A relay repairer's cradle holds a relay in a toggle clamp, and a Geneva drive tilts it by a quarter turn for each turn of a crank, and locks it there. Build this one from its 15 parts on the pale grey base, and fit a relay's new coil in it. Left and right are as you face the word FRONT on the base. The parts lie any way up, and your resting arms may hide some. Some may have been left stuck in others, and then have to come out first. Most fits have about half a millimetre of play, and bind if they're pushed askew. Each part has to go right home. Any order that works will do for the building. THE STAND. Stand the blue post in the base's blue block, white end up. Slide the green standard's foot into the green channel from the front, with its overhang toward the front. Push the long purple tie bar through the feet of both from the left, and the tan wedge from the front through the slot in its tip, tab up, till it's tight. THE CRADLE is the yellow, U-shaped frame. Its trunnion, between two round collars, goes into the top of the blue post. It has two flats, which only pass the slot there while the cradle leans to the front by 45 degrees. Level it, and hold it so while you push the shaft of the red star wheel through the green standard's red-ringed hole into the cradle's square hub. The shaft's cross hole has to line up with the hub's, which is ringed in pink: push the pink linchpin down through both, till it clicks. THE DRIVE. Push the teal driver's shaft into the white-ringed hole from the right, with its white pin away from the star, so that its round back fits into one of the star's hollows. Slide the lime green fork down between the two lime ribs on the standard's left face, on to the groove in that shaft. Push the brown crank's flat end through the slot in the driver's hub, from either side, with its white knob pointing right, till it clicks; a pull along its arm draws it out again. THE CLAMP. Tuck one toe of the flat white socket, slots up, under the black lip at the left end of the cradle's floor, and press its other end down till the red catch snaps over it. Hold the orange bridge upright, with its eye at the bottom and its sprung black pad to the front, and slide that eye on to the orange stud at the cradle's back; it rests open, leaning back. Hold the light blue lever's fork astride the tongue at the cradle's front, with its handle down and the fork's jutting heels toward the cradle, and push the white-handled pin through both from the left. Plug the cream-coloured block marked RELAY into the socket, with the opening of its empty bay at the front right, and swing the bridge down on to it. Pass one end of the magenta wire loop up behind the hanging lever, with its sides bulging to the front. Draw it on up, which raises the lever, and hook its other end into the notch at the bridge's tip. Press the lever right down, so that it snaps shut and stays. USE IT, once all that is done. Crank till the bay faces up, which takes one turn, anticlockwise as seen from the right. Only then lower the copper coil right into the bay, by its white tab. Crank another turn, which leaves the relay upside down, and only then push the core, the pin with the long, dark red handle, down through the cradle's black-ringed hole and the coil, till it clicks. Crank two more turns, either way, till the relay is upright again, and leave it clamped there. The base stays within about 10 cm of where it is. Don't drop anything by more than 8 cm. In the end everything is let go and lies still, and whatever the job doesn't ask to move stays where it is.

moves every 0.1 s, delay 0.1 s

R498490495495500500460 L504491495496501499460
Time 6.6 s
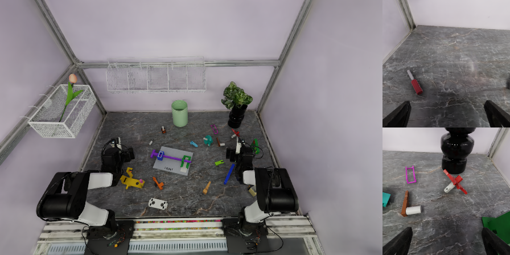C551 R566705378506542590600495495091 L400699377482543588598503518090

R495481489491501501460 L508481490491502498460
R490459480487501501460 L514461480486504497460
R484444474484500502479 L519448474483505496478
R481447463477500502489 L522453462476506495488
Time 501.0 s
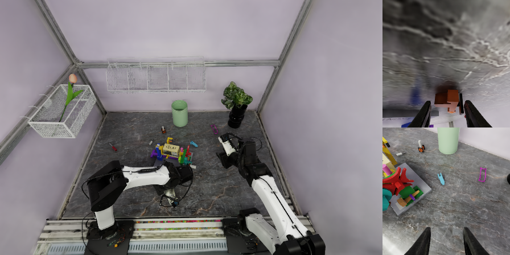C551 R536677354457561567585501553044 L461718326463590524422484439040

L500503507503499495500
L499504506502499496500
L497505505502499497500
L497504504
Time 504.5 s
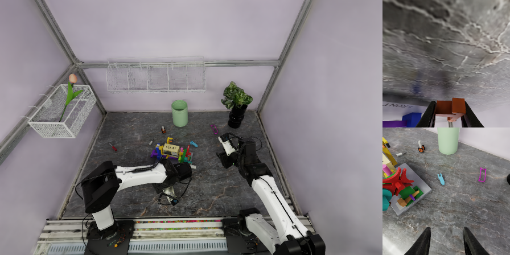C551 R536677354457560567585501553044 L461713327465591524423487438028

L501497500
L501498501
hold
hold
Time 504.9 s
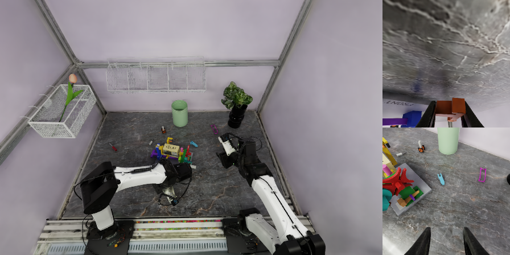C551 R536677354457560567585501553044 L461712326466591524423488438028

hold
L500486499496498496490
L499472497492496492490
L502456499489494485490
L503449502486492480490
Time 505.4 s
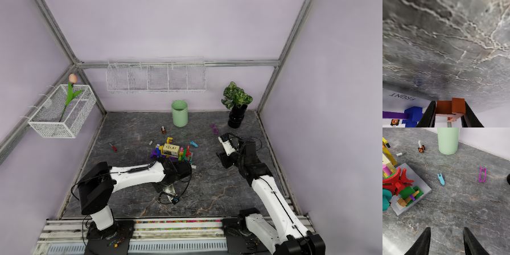C551 R536677354457560567585501553044 L463707327470593522424491436028

L505452505485493479490
L508458505483494479490
L512465508483495479490
L516467510483495478490
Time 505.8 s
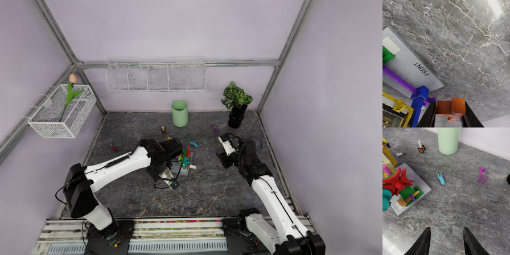C551 R536677354457560567585501553044 L465689333491599512431502428028

L521472514483495477490
L525478517481495478490
L528483520481495478490
L530483522481495477490
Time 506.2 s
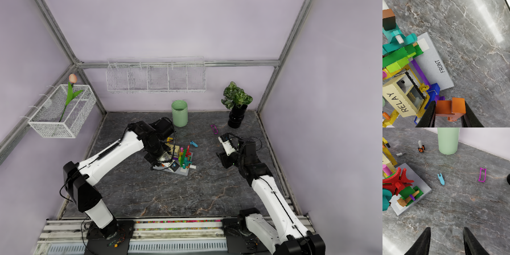C551 R536677354457560567585501553044 L470675341513599502439509421028

L532482522482494475490
L533481523483493474490
L533483524483493474490
L534485525482493474490
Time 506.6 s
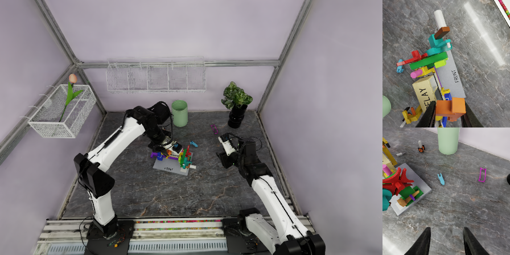C551 R536677354457560567585501553044 L477667351534594493448512415028

L532488527482493473490
L531490527482493473490
L527493528483493472490
L526494531485493471490
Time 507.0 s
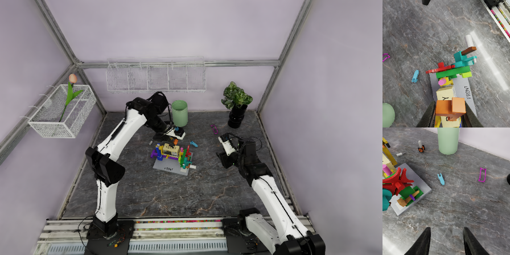C551 R536677354457560567585501553044 L484662361555582486459512410028

L520499530486492471490
L515502532487492470490
L506508528488493471490
L499507524490494473490
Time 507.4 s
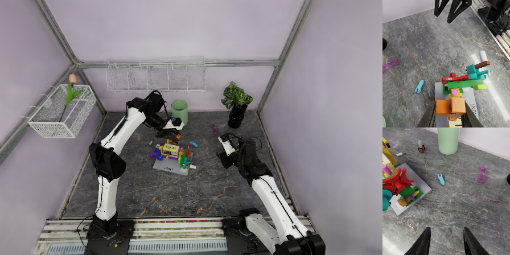C551 R536677354457560567585501553044 L486663368573566481471505405028

L497502519494495475490
L497493513499497479490
L498490509502498483490
L498492508502499486490
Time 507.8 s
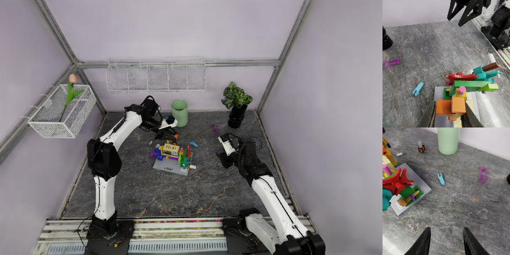C551 R536677354457560567585501553044 L483668373583552481479498402028

L497493507501499488490
L496494506501499489490
L495495505501499490490
L495495504501500490490
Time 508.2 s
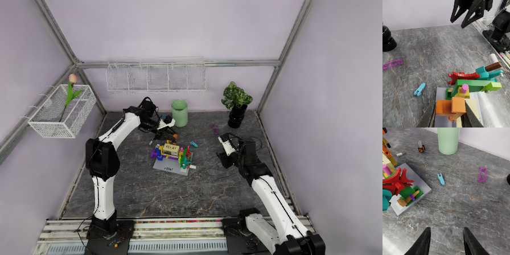C551 R536677354457560567585501553044 L481670374586548482481498402028

L496493504502500491490
L498491503502500491490
L500492502502501492490
L501491502502501492490
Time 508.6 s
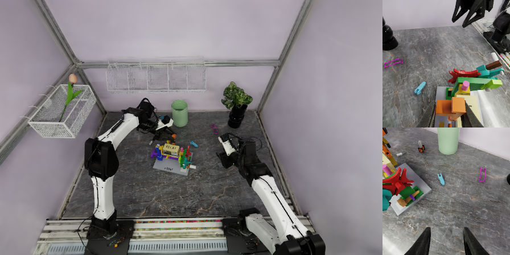C551 R536677354457560567585501553044 L480671375587546483482497402028

L501490502503501493490
L501490502503501493490
L500492501502501494490
L500494501501501495490
